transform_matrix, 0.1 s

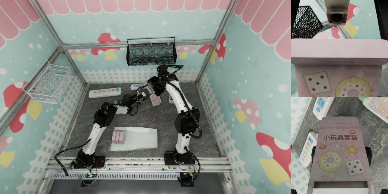R 433 -142 250, 43 43 -80, -60 -52 -60, 83. L 468 -120 194, 36 -86 37, -60 -51 -62, 65. Camera -152 -93 922, 60 0 -80, -3 -100 -2
right matrix: 0.673 -0.601 0.431 0.433 -0.739 -0.522 0.426 -0.142 -0.031 -0.605 -0.796 0.250; gripper: 0.083
left matrix: -0.718 -0.597 0.359 0.468 -0.004 -0.512 -0.859 -0.120 0.697 -0.618 0.365 0.194; gripper: 0.065

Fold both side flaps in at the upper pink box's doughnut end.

right matrix: 0.674 -0.596 0.437 0.432 -0.738 -0.518 0.431 -0.142 -0.031 -0.613 -0.789 0.253; gripper: 0.072
left matrix: -0.717 -0.597 0.359 0.468 -0.003 -0.512 -0.859 -0.120 0.697 -0.617 0.366 0.194; gripper: 0.060
